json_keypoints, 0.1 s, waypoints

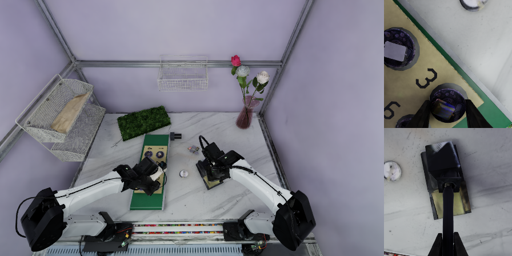R 219 -173 123, 25 5 -97, 20 -98 1, 13. L 193 121 70, 23 -22 -95, -69 -72 -1, 43. Camera -126 -59 897, 63 -1 -77, -1 -100 0
{"right": {"points": [188.2, -178.9, 238.7, 215.5, -157.3, 122.7, 222.0, -189.4, 122.9]}, "left": {"points": [165.4, 146.8, 183.9, 171.7, 98.0, 70.0, 215.2, 143.1, 70.4]}}

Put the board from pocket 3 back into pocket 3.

{"right": {"points": [187.2, -178.4, 237.1, 214.7, -163.5, 120.8, 218.6, -183.2, 120.9]}, "left": {"points": [165.5, 146.7, 185.9, 173.8, 100.2, 72.0, 213.1, 140.9, 72.3]}}
